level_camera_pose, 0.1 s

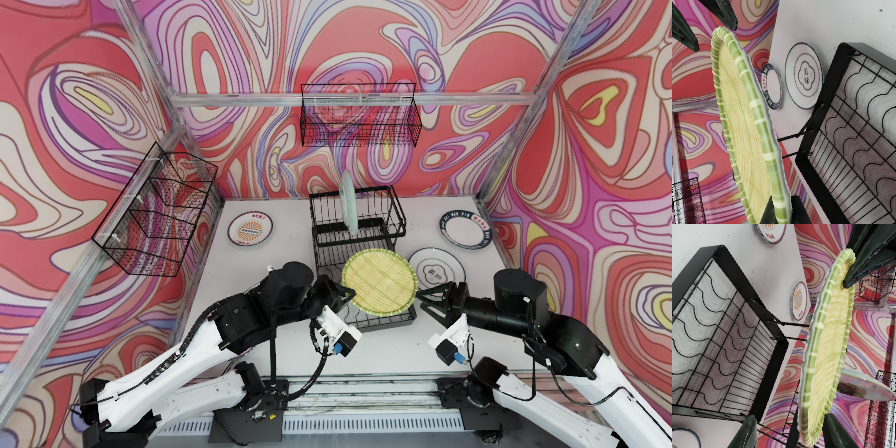R 188 580 255, -79 45 42, -37 -89 26, 35. L 24 583 271, 78 48 40, -42 88 -24, 5. Camera 877, -1 77 63, 100 1 0
R547645314421545542463411526035 L506646318578548540458588476005

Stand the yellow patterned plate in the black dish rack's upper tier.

R543646318421543545465410524036 L506646318578548539458588476000
